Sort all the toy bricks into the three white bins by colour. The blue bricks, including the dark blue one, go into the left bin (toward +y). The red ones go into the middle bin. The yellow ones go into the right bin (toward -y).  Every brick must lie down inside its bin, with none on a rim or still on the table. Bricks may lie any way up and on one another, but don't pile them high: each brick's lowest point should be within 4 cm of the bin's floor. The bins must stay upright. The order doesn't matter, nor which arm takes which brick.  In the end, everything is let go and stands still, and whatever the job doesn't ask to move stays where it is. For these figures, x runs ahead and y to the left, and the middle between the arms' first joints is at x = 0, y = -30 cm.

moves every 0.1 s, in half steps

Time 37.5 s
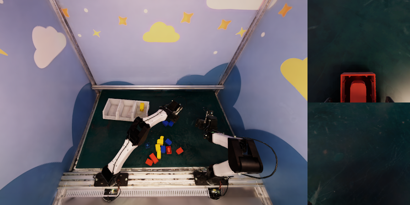C552 R598711371519562576597502474097 L544722386539585537569500428053

hold
hold
hold
L498502499499500502460
L498502499499500502460
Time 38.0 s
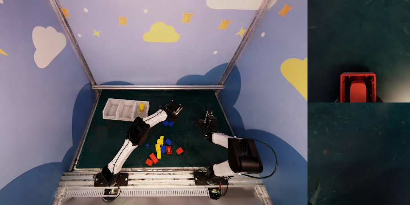C552 R598711371519562576597502474097 L544722386539585537569500428032

L498502499499500502466
L498502499499500502470
L497502498499500502470
L498502499499500502470
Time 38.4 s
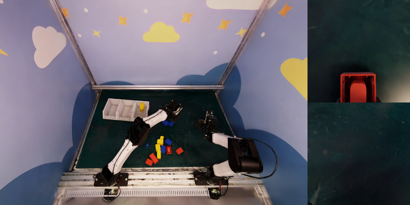C552 R598711371519562576597502474097 L545722386538585537569500428031

L501474503
L505446508
L496420514500496500490
L485408517499494502490
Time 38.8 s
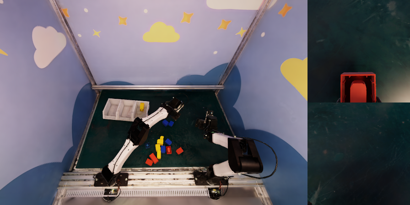C552 R598711371519562576597502474097 L546713388539584538569500427031

L453424515495488504490
L428442517491484506490
L400470517490478508490
L391458524494476506490
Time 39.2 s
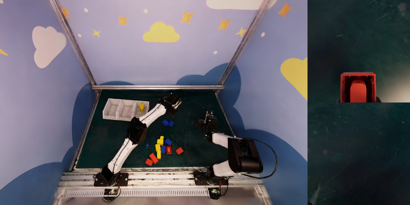C552 R598711371519562576597502474097 L538710390534587535572500431031

L394444523500476500490
L406424526506476494490
L410422524509478494490
L413428530511478493490
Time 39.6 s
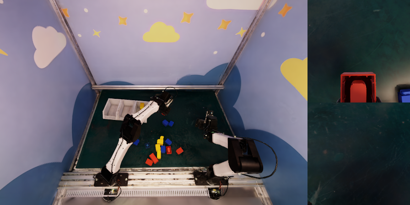C552 R598711371519562576597502474097 L523707392528589535579500438031

L410436531511476493490
L408444530511476493490
L409444528511476493490
L408442530511478493490
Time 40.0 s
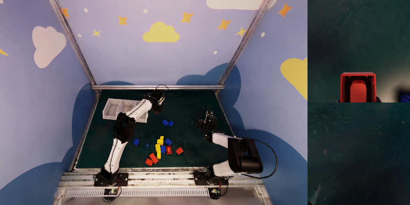C552 R598711371519562576597502474097 L508706396524590537584499446031

L410440531513478494490
L409440528513478494490
L407444524512478496490
L407446524512478496490
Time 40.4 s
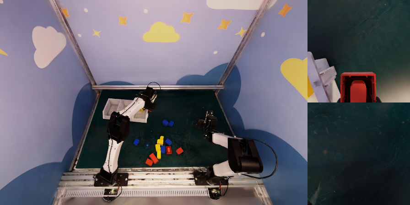C552 R598711371519562576597502474097 L494703399521590539589499455031

L407446524512478496490
L402448524514478497490
L387450526513476501490
L378446530515474502490
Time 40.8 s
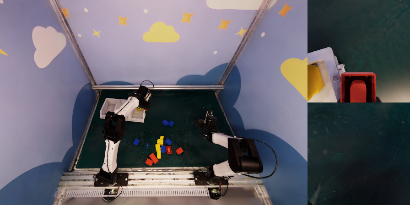C552 R598711371519562576597502474097 L484701402521589541592496462031

L372450531514472504490
L382458523511474505490
L398466516511480502490
L408466515512482500490
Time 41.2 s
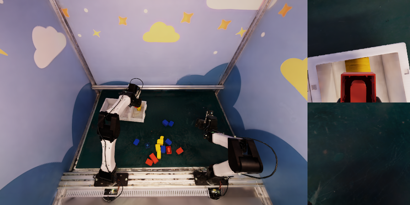C552 R598711371519562576597502474097 L465701406512589544597499475031

L408470515514482500490
L408474518516482501490
L416488518516482501490
L409508521515480502490
